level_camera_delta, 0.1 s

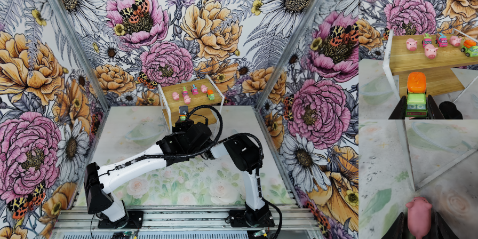R 22 879 502, -82 51 26, 31 2 95, 44. L 21 533 445, -9 26 96, 99 -6 11, 25. Camera 893, 1 77 64, 100 -1 0

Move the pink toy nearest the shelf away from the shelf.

R493491507503500502491 L524500507499496506496
